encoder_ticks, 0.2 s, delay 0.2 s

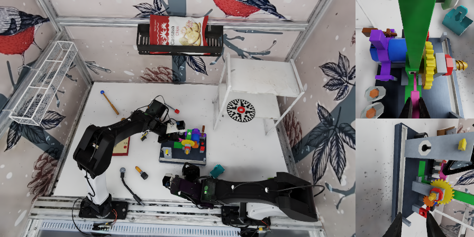R joints 80 77 37 -21 47 -33, 170 -50 101, 77 20 -61, 61 6 79, 31. L joints -29 110 75 -32 41 54, 314 0 93, -7 -70 -71, -100 5 4, 9. Camera -108 -19 932, 54 2 -84, 4 -100 0
2960,2919,2471,1813,2584,1677,31,1713,3295,2905,1681,2516,2666,9

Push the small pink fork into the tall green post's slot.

2960,2919,2471,1813,2584,1677,31,1710,3295,2912,1689,2514,2662,0
